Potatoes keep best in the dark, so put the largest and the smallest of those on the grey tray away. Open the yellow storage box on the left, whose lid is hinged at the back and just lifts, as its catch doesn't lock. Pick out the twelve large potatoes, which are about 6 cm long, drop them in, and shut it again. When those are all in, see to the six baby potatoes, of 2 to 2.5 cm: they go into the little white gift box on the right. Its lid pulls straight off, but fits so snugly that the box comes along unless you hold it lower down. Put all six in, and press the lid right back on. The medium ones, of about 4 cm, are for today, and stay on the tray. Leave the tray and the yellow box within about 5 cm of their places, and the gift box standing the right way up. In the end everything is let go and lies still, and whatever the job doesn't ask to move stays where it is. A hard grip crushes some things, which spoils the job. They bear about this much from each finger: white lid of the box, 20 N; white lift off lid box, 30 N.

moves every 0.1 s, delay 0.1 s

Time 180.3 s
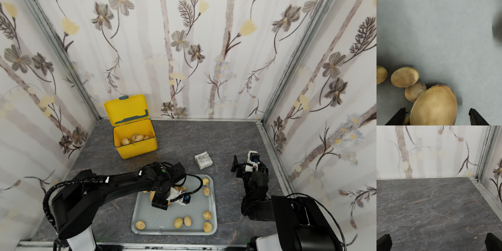C547 R573669355511514598599498489094 L479697312499600498478498403065

L504508503
L504508503
L503506503
L503503503
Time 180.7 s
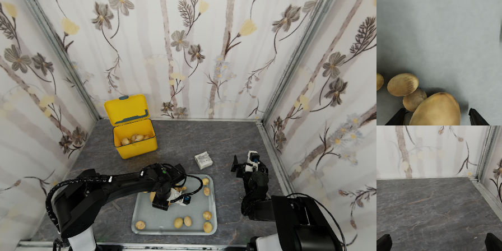C547 R573669355511514598599498489094 L479699312499600498478498403065

L503501503502499499495
L503500503502499499495
L502500502501499499490
L502500502501499500490
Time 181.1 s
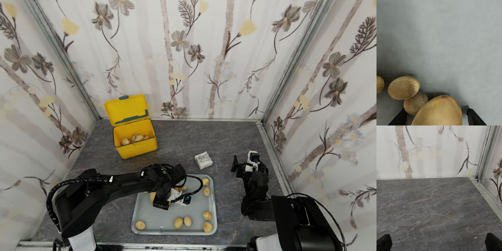C547 R573669355511514598599498489094 L479699313500600499478499402057

L501500501501499500490
L501500501501499500490
L501500501501500500490
L500500501501500500490
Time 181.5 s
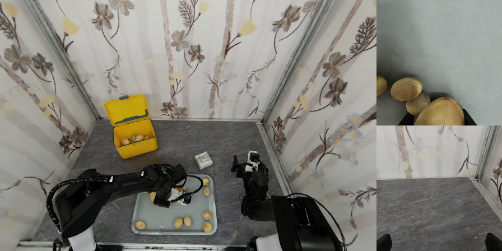C547 R573669355511514598599498489094 L479699313500600499479499402043

L500500501500500500490
L499500501500500500490
L499500501500500500495
L499500501500500500495
